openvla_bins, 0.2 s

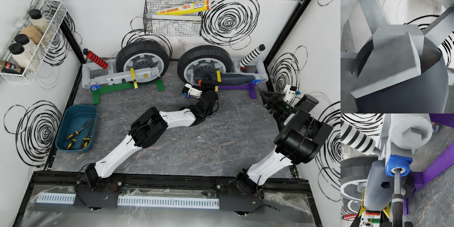R 438 -93 891, -51 -64 57, 30 49 82, 10. L 178 -166 941, 7 -86 51, 1 -51 -86, 57. Camera 886, 0 -49 -87

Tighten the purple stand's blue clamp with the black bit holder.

129 128 128 129 104 143 0 128 128 128 128 128 128 47
